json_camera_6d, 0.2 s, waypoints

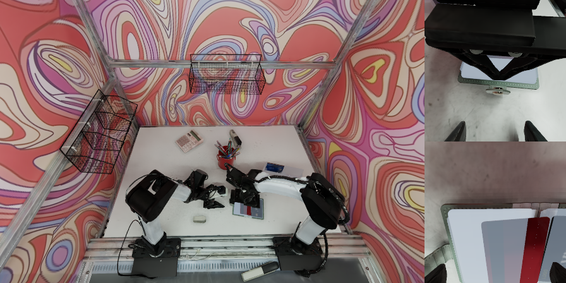R 151 306 854, -1 64 76, 98 14 -11, 89. L 50 298 870, 83 40 38, -7 75 -66, 50. Camera 888, 1 -63 -77
{"right": {"position": [0.151, 0.306, 0.854], "rotation": [0.180, -0.751, 0.635, 0.984, 0.143, -0.110], "gripper": 0.089}, "left": {"position": [0.050, 0.298, 0.870], "rotation": [0.551, -0.521, -0.652, -0.066, 0.751, -0.657], "gripper": 0.050}}

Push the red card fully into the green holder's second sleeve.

{"right": {"position": [0.155, 0.306, 0.853], "rotation": [0.178, -0.750, 0.637, 0.979, 0.198, -0.040], "gripper": 0.090}, "left": {"position": [0.050, 0.298, 0.870], "rotation": [0.551, -0.521, -0.652, -0.066, 0.752, -0.656], "gripper": 0.050}}
